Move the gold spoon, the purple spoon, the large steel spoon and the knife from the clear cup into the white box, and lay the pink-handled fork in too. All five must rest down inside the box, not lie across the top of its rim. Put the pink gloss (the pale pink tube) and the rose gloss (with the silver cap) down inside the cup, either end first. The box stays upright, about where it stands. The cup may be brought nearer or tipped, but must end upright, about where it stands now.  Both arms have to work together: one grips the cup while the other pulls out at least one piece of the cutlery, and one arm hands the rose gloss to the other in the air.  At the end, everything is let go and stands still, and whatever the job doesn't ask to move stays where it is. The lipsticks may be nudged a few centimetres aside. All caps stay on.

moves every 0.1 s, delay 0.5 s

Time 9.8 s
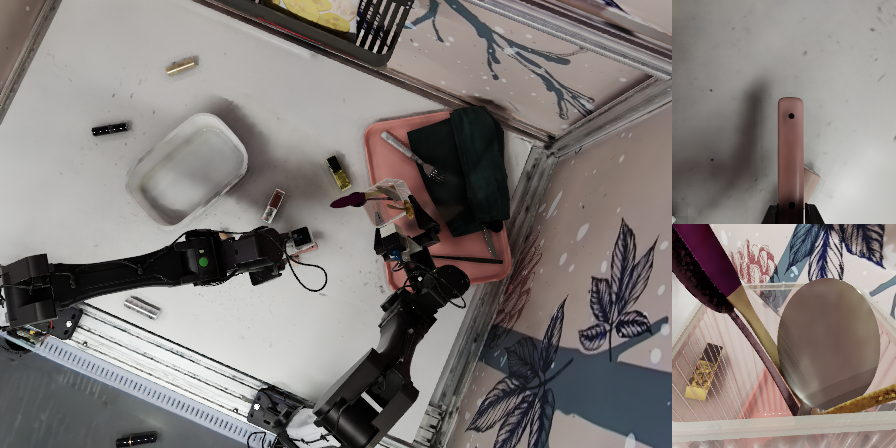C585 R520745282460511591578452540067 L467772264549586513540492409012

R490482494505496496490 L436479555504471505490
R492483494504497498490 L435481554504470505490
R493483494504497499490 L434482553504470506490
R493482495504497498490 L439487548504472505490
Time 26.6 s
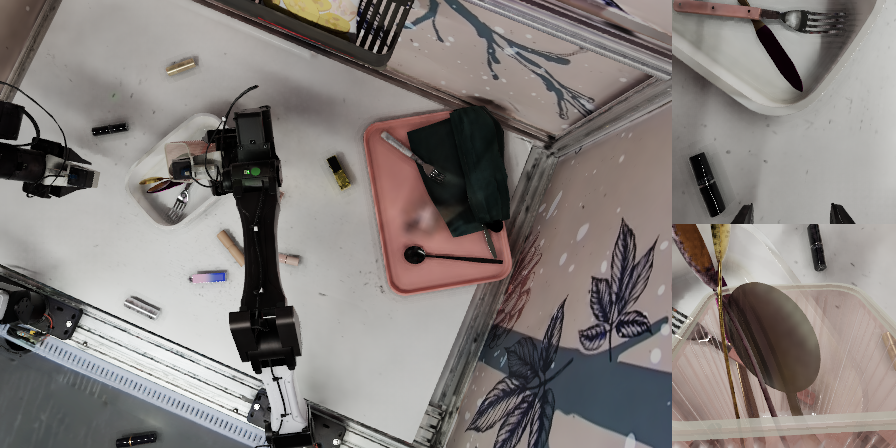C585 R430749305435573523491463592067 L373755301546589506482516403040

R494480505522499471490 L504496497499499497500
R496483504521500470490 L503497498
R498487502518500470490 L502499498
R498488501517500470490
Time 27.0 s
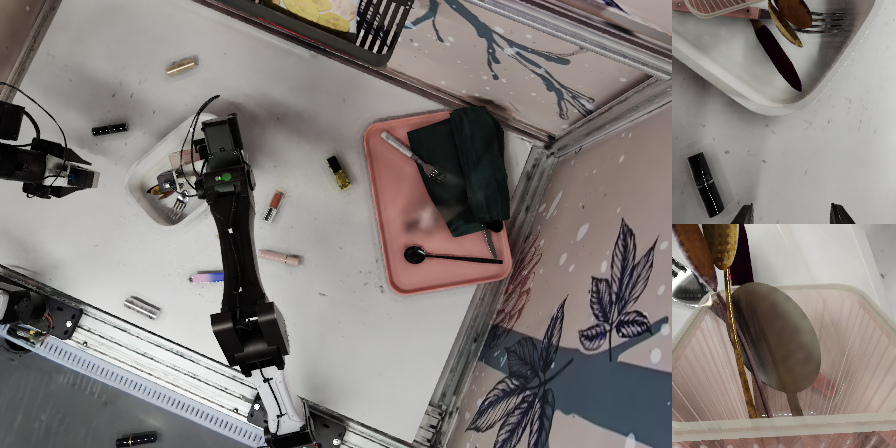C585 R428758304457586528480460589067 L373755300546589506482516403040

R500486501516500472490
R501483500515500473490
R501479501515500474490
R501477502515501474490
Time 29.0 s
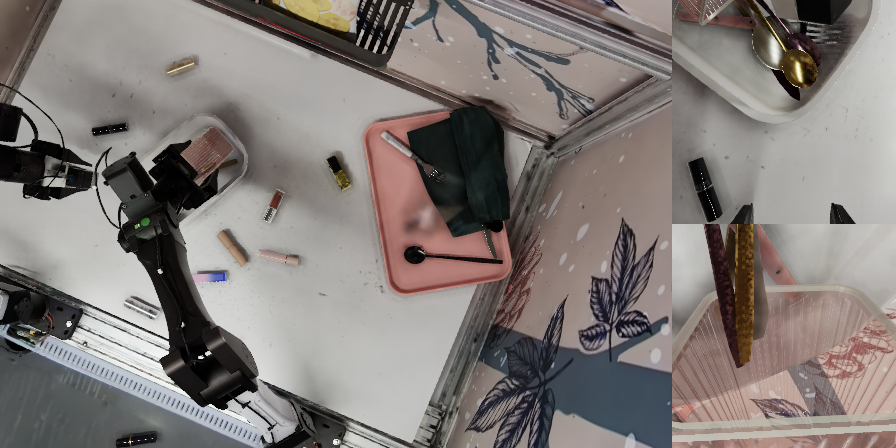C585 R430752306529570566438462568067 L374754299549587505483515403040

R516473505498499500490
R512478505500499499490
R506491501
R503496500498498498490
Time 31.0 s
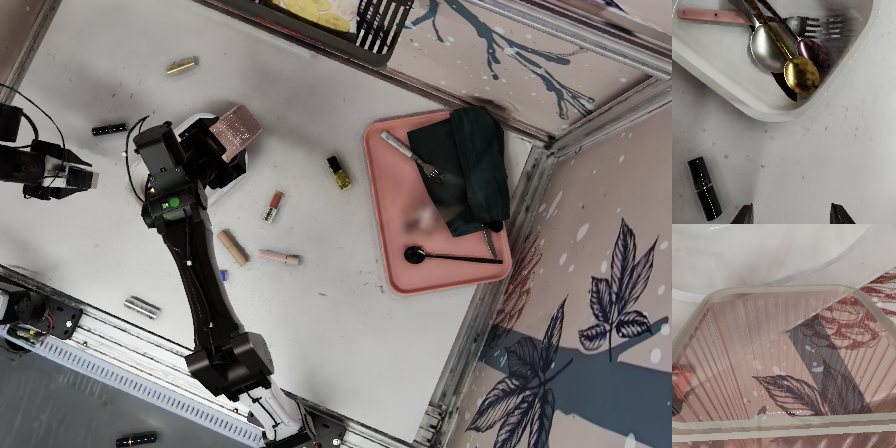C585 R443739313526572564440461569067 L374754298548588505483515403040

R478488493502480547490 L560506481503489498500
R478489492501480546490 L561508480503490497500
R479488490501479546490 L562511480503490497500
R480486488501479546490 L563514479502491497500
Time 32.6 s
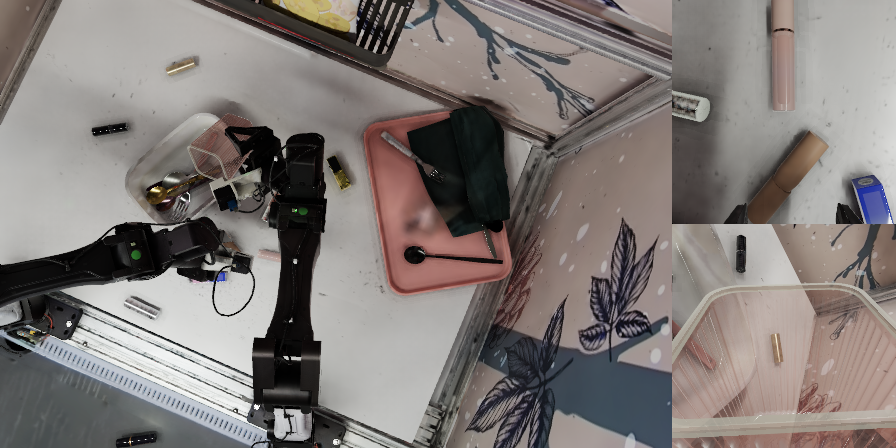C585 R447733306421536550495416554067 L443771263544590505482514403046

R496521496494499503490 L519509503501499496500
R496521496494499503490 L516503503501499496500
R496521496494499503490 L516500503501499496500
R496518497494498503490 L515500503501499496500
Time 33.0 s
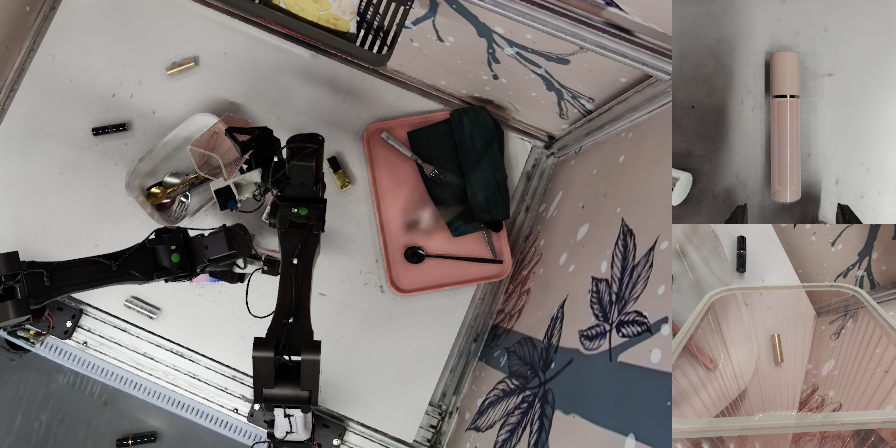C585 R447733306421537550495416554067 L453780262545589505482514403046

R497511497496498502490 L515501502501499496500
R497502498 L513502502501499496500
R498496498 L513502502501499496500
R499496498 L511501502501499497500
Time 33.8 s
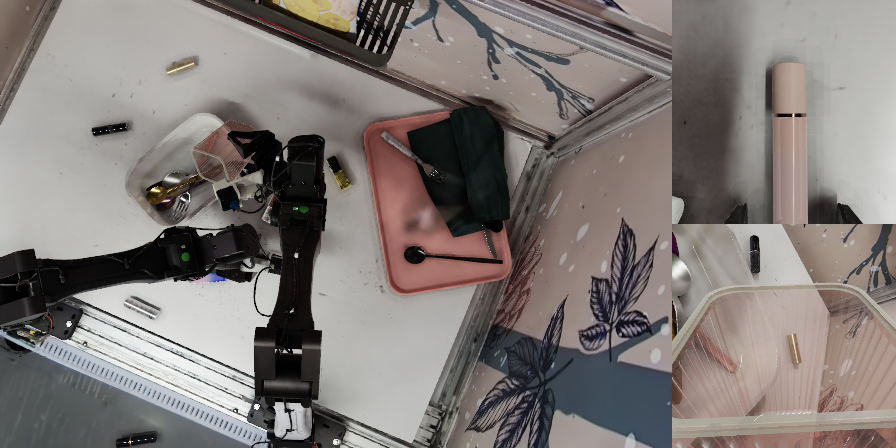C585 R447739305420538547497419559067 L455782263546589505483515403046

R501497500 L498501500
R500497500 L498501500
R500497501 L498501500
R500496501 L498502500
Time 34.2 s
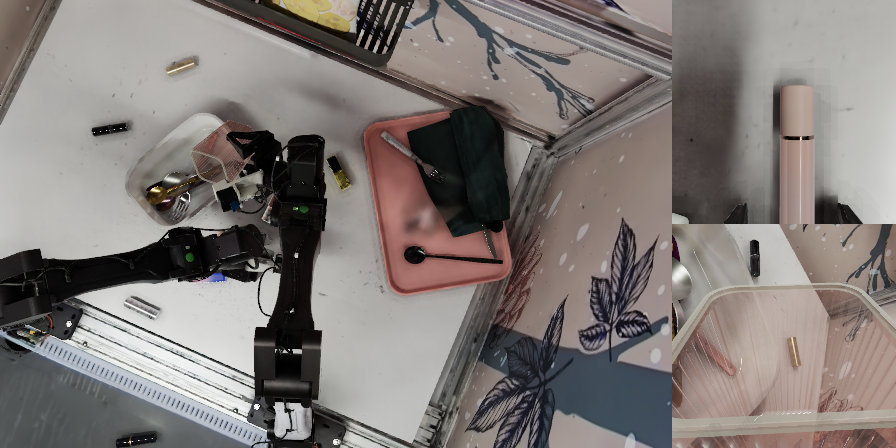C585 R447739305420537546497420559067 L458782263548587506484516403046

R500496501 L498501500
R500497501 L498501500
R501496501 L498501500
R501497501 L498501500
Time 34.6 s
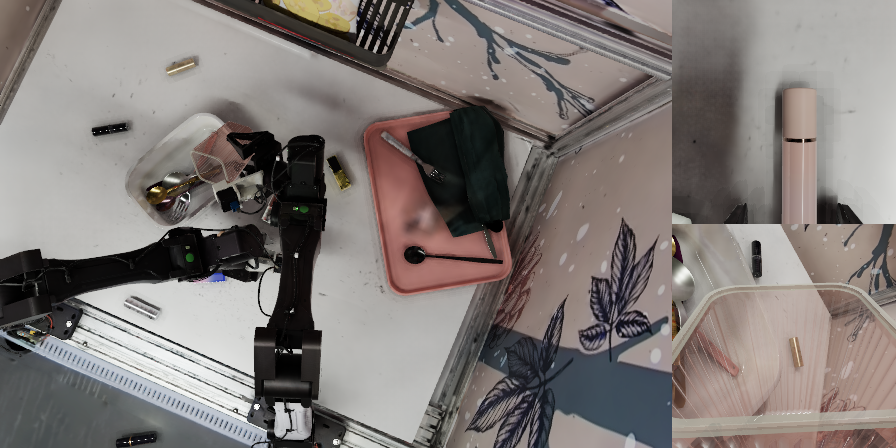C585 R447739305420538546497420560067 L459782263548587507484516403046

R500497501 L498501500
R500497500 L498501500
R500498500 L498501500
R501498500 L498501500
R500498500 L498501500
R500498500
R500498500 L499502500500500500480
L500504500500500500480
L500505500500500500489
L500506500
L500507500500500500473
L500506500500500500473
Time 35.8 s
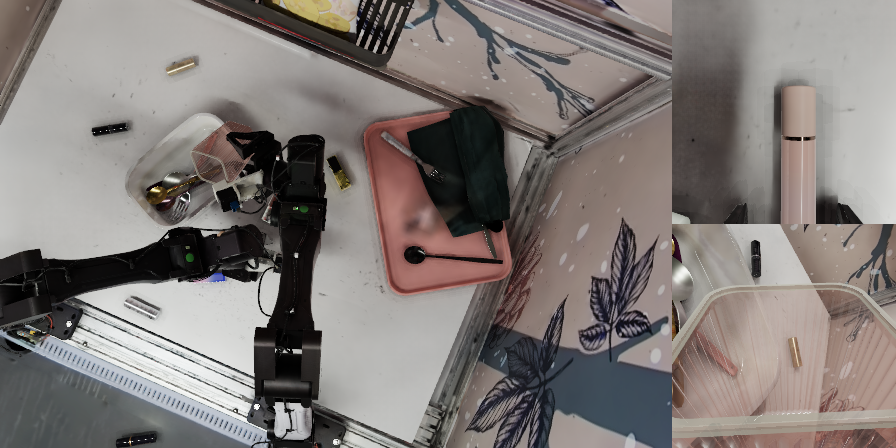C585 R447739305420538546497420560067 L458782263548587506484516403042

L499501500500500500483
L497497499500500501483
L490486498500496503483
L483475497500492505490
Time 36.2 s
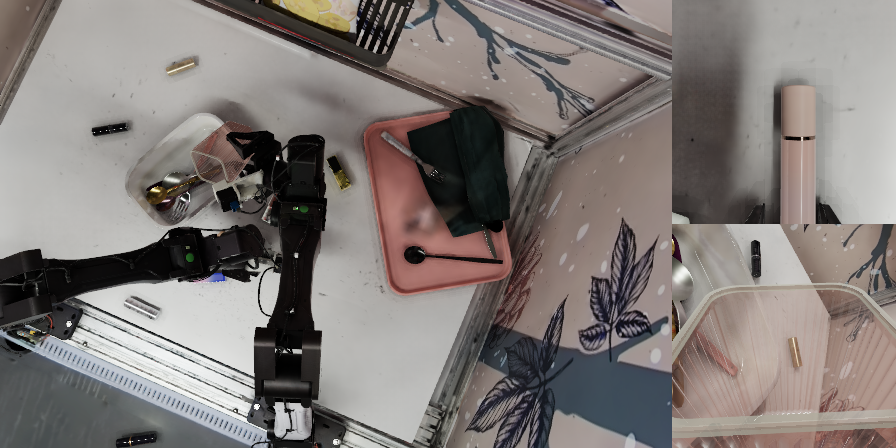C585 R447739305420538546497420560067 L458782263548588506484516403023

L468463494499482506490
L458451492499473506490
L451444490496465504490
L448445490494460503490
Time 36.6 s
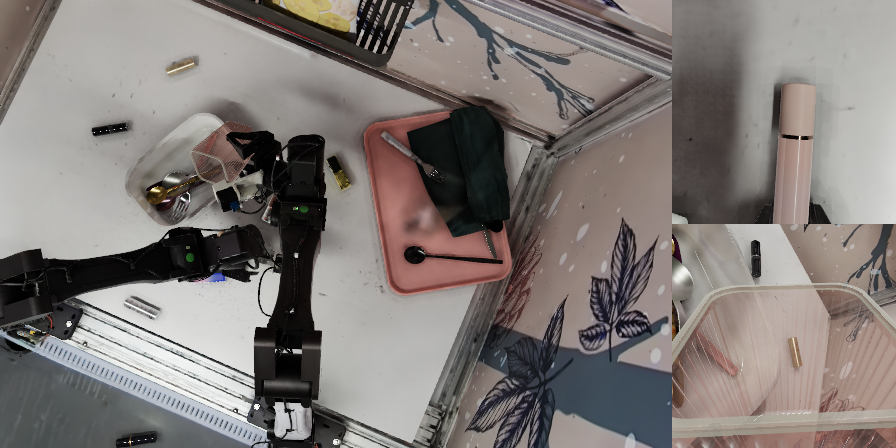C585 R447739305420538546497420560067 L458782263548588506484516403018

L447451491491458504490
L446457492489457505490
L447458492489457505490
L448456492489458504490
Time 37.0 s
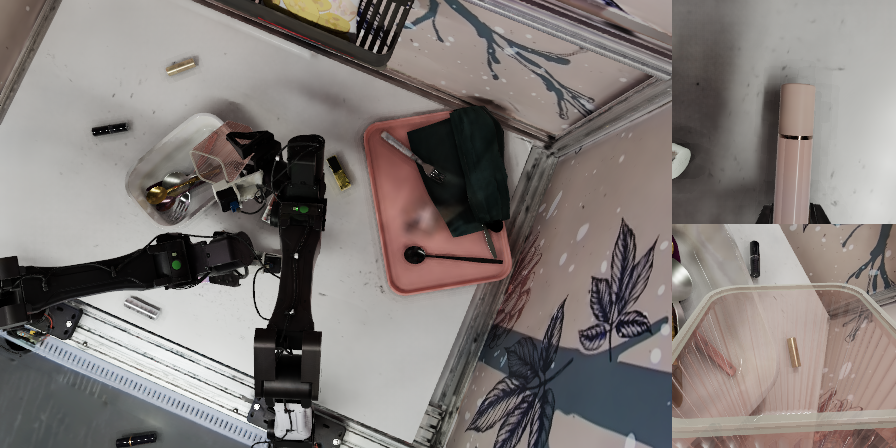C585 R447738305420537546497419559067 L447772260539591513502513401018

L451451492489459503490
L453446493490459501490
L462449501490464500490
L469454509490469500490
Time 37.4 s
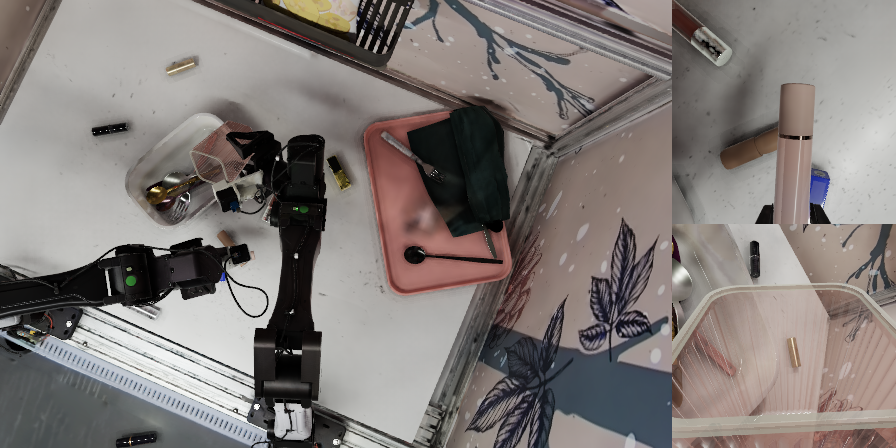C585 R447738305420537546497419559067 L434760256531594517535506407018

L485463527489478500490
L496469542489485499490
L507479553489491499490
L513488555490495500490
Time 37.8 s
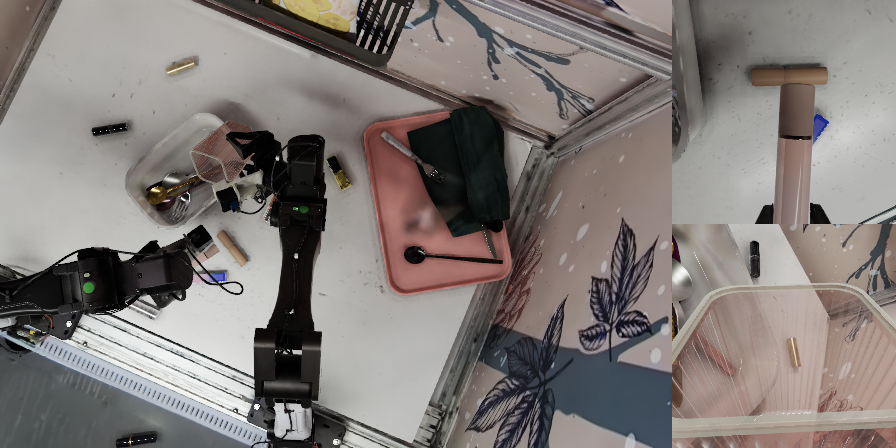C585 R447738305420537546497419559067 L421748251521596517568498426018

L517496550492499501490
L519499546495501500490
L519504538497503499490
L520508534499503499490
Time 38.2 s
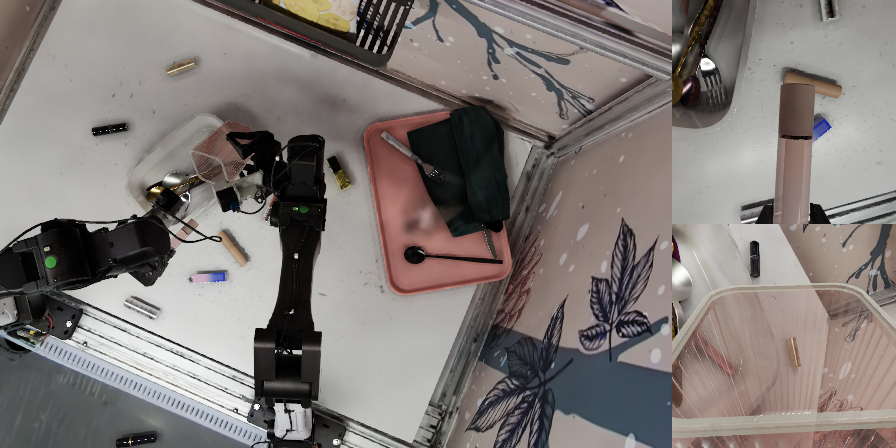C585 R447738305420537546497419559067 L420734264521597512585489449018

L518511529
L517512526
L511510519500502500490
L506506514
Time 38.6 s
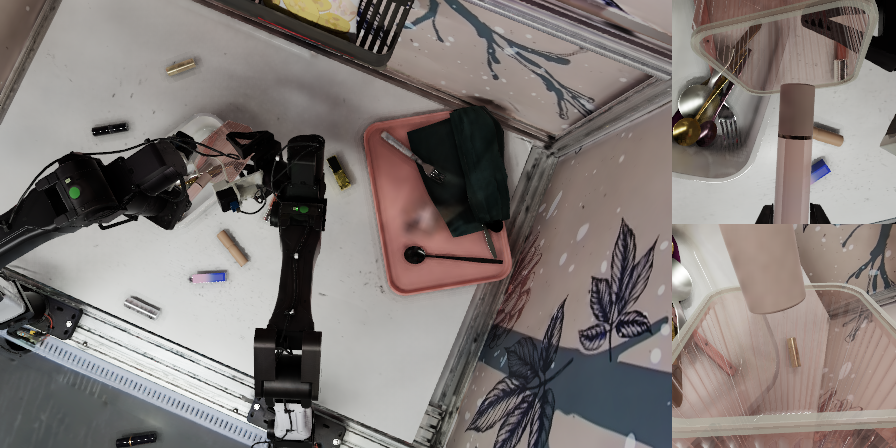C585 R447738305420537546497419559067 L428735282520598509588486454018

L502500507
L500496504
L499495502
L498496502
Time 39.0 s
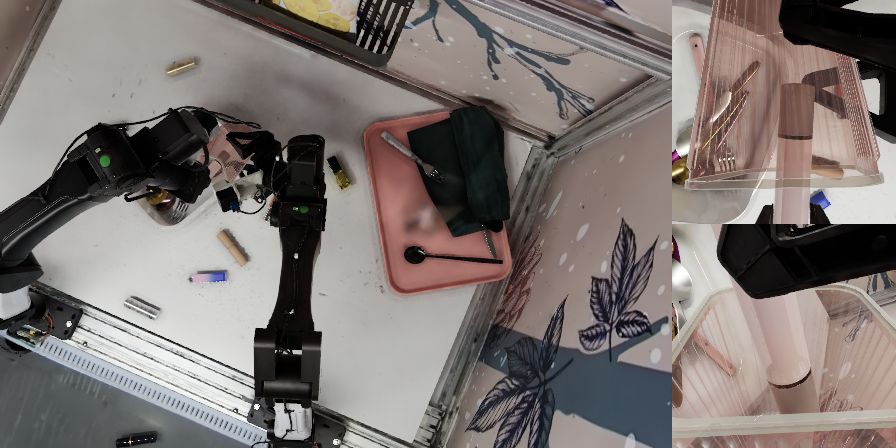C585 R447738305420537546497419559067 L434740291520598509588486454018

L499497502
L499498502
L499498502
hold
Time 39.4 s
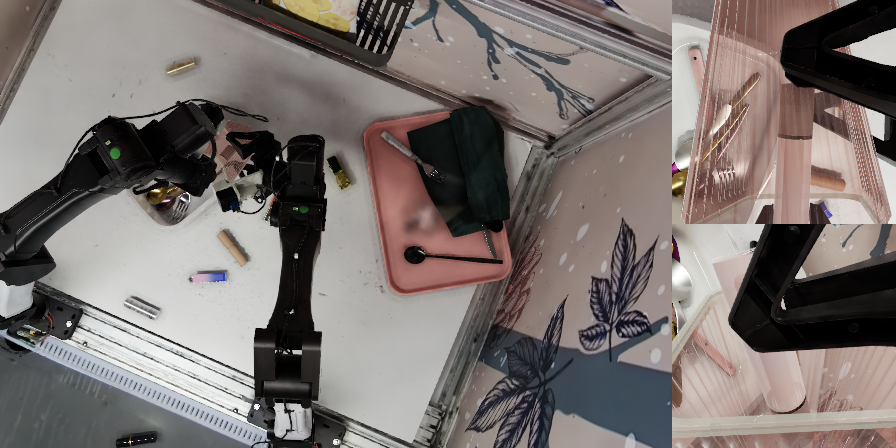C585 R447738305420537546497419559067 L435741293520598509587486454018

hold
hold
hold
hold
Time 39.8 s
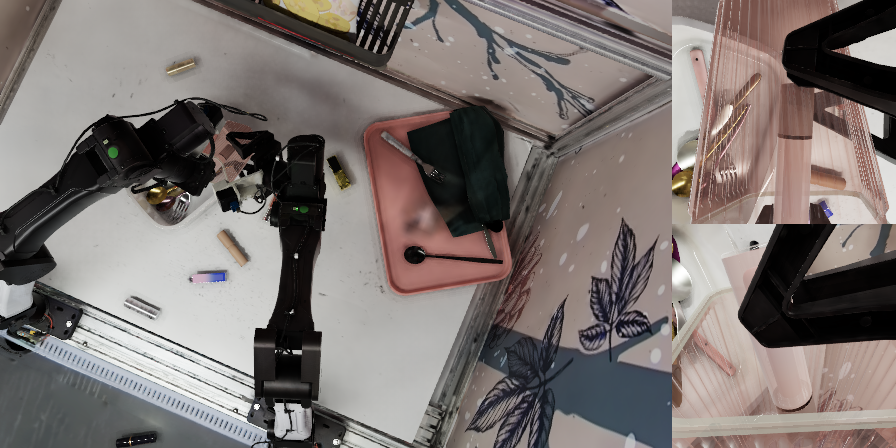C585 R447738305420537546497419559067 L434740293520598509587486453018

hold
L500500500500499499514
L500500500500499499513
L500500500500499499512
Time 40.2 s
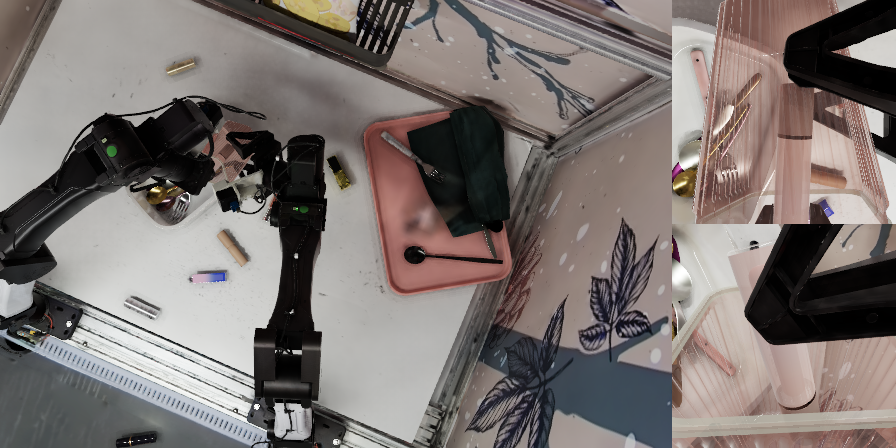C585 R447738305420537546497419559067 L434740293521598508587486452018

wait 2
L499497500
L499496500
L499494500
L498490496
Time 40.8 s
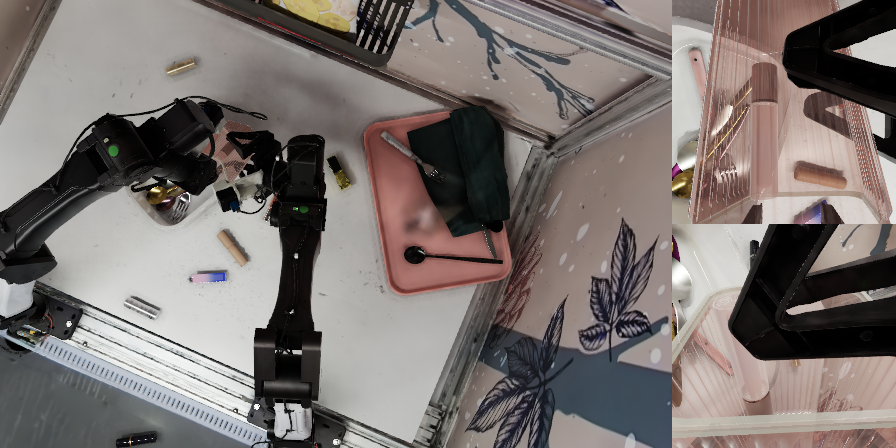C585 R447738305420538546497419559067 L434741293520598508587486452030

L496488493
R506499499500503503490 L495490487502498499500
R513498498500505506490 L496492483502498499500
R529497493498510512490 L506503483503496499500
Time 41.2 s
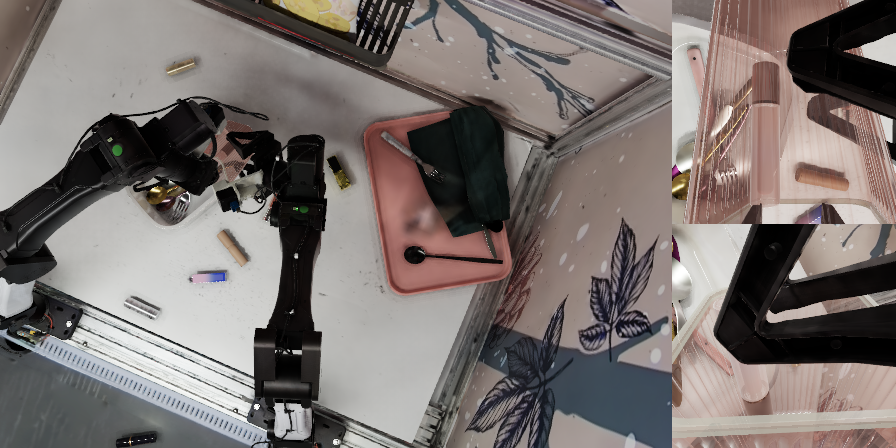C585 R447738305420538546497419559067 L434742293520598507587486453030

R544492491497514518490 L518511483505495498500
R557489486496517523490 L531526487506493499520
R563487484496519525490 L537537490507492499520
R563489481495519526490 L540542493507491499510
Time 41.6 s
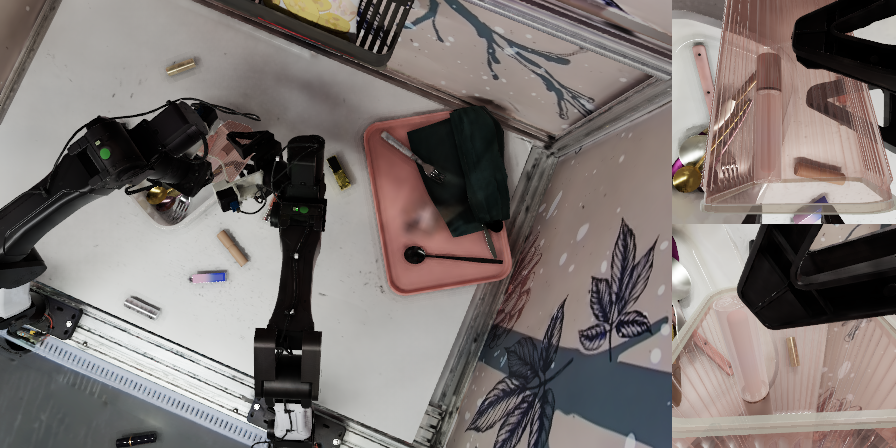C585 R447739305420537547498419559067 L432739292521597508587485454030

R562492480494519526490 L539550494506490501500
R562494479494519526490 L539556494506490503500
R562497479493519526490 L537560493505491505500
R563499478493519526490 L534560492505492505500
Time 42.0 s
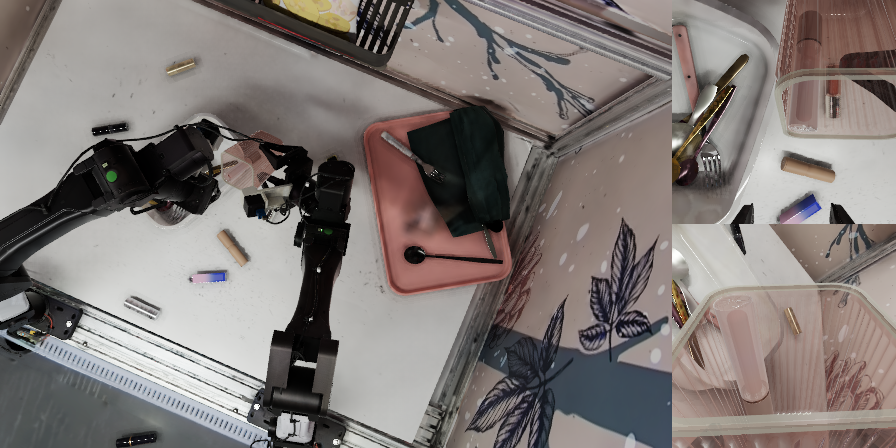C585 R465742300426528561525427564067 L438743284523597512589484457050

R563501479493519525490 L533558493505493504500
R563506479491519525490 L530553497505495502500
R563513479489520526490 L528549501505496501500
R563521478488520527490 L521544504504498501500
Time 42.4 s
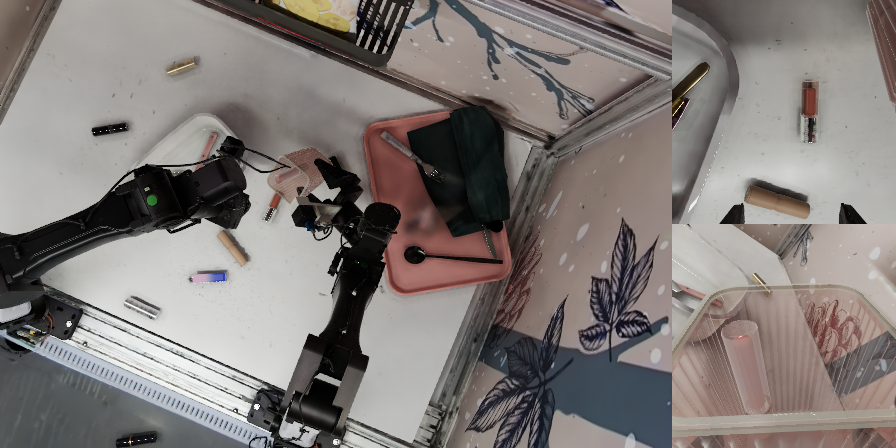C585 R485744294436519574553441561067 L448753281523596517591485462050

R563528477486521529490 L515541506504500502500
R561533479486520528490 L509532504503500502500
R558533480487520526490 L504525502502501503500
R547536486490516519490 L501521501502501504500
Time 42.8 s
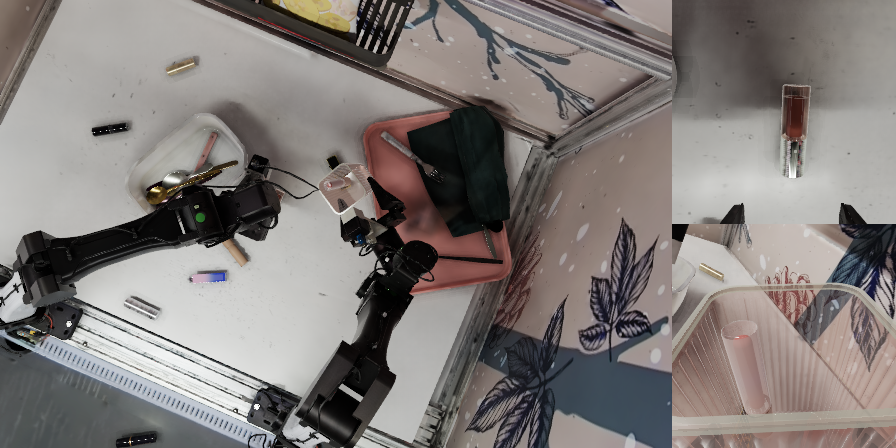C585 R510742287454511588580463546067 L457771278518596520594489467050

R538537491493512514490 L498520500502501505500
R523537498496507507490 L497521499501501506500
R512536501499504503490 L497521499501500506500
R505528502499502500490 L497520499501500506500
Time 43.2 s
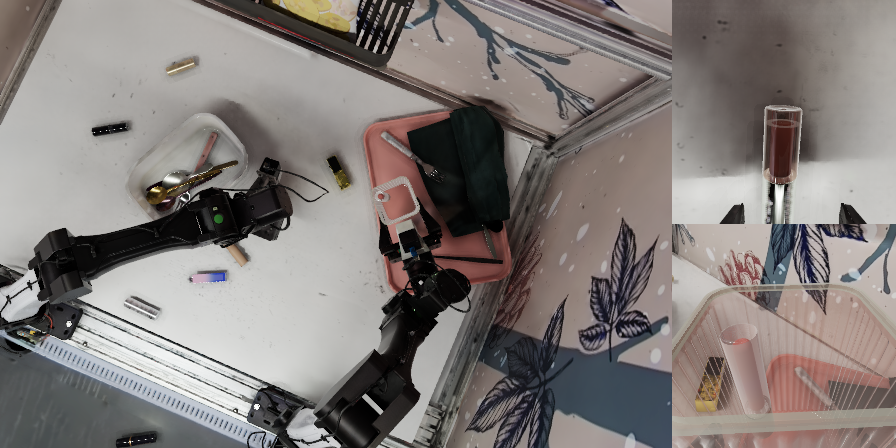C585 R531747279471512595595489530067 L460777279520596521594488467050

R504522502 L497519499501500505500
R504513502 L497517499502501505500
R504511502 L497515499502501505500
R503511502 L498510499501501503500
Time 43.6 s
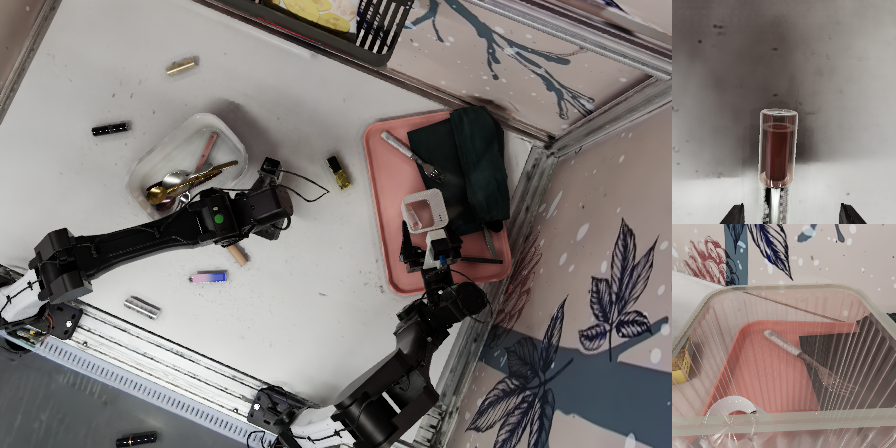C585 R540756276479515597598500521067 L460777279520596521594488467050

R503511502 L500504498
R503512502
R503512502 L500497500
R503510501 L500497500
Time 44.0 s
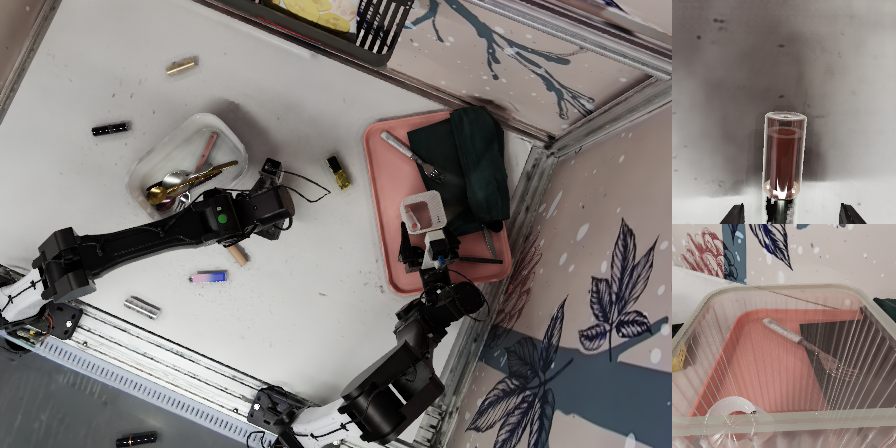C585 R540759276479515597598501521067 L460781279517596521594490467050

R502505501 L500497500
R501500502 L500497500
R501499501 L500498500
L500498500
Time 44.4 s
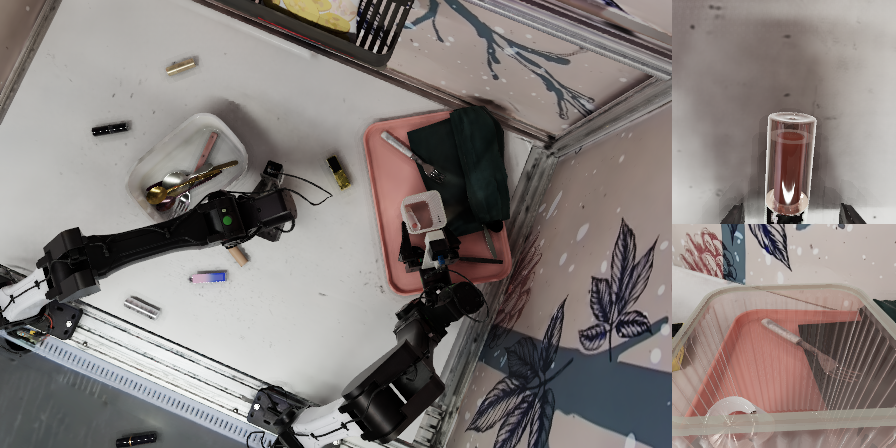C585 R540761276480515597598501520067 L459783279515596522594493467050

L500498500
L500498500
L500498500
L500498500
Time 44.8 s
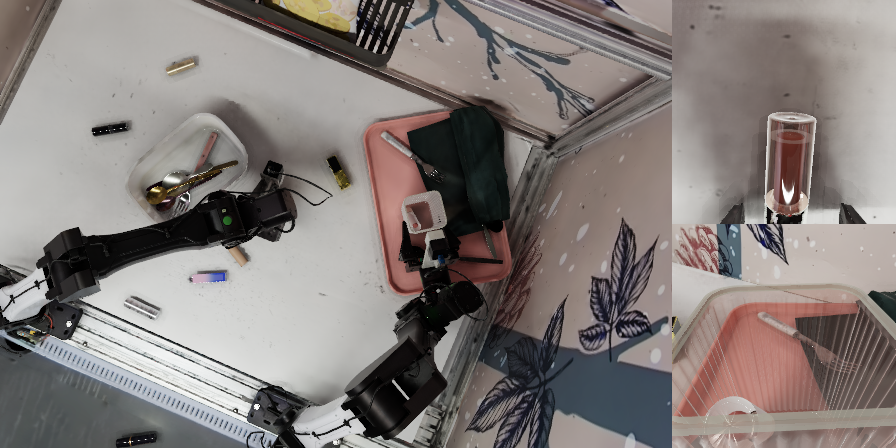C585 R541762277481515597598500519067 L459783279515596522594493467050

L500498500
L500498500
L500498500
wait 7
R499501500500500501522 L501500500500500500480
R499501500500500501522 L501501500500500500480
R499501496499499501520 L501502500500500499489
R499501491 L501504500
R498501481497498502500 L501504500500500500470
R497502472495498503500 L502502500500500500470
R490500465490497506500 L500498500500500501481
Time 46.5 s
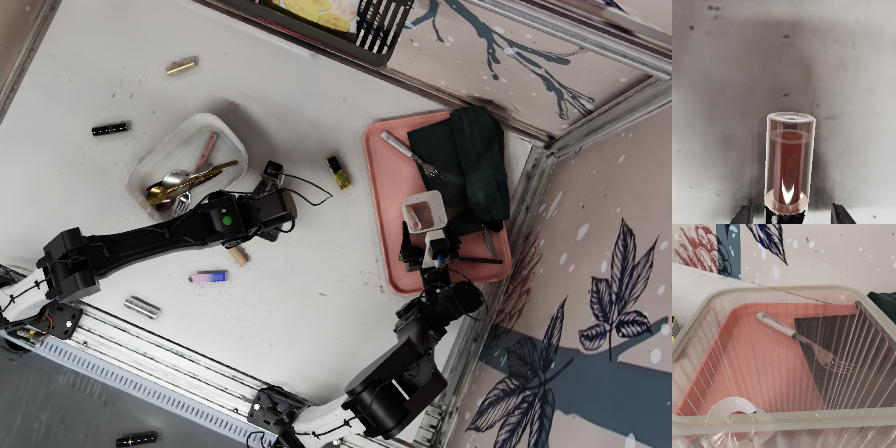C585 R541762277481515597598500519078 L459783279515596522594493467035

R484495464488496507500 L498493499500500501481
R473491468484495508500 L503484497501502500481
R465493469481494510500 L508474496503505498490
R459497471479493511472 L522467494508512490490
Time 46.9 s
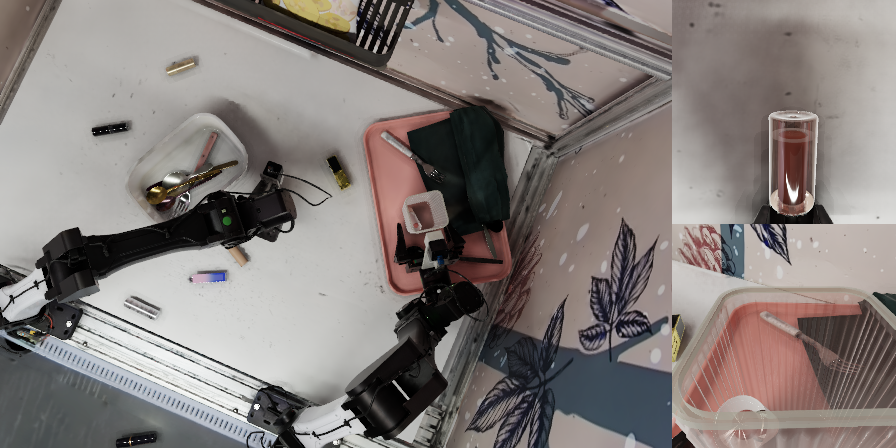C585 R540763274479516596598501521088 L459784279515596522594493466020

R458499471478493511472 L534465492513519483490
R457501476476492510484 L538466491518526478490
R458497482476491508500 L541470493522530475490
R459493488477490506500 L537473496523532475490
